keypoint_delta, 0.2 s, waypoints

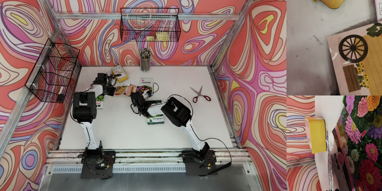R -77 941 627, -40 35 84, 16 94 -31, 4. L -231 956 658, 21 85 48, 94 -4 -35, 0. Camera 985, 0 84 54, 100 0 0

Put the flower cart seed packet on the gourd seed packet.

R501470496501503500499495503 L491469502501494513501493513
